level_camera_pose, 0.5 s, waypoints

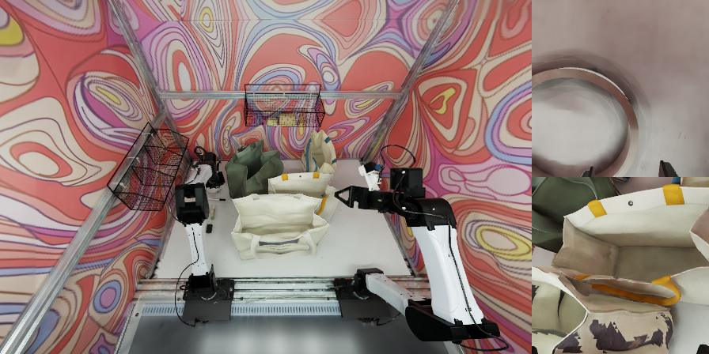R 275 545 359, -54 62 57, 83 50 25, 92. L -281 845 638, -4 95 30, 95 -7 32, 34. Camera 893, -1 77 63, 100 1 0
R569636340446562557583550525092 L430711409496595530595493532034

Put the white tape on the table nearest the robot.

L430710413495595532598500517035
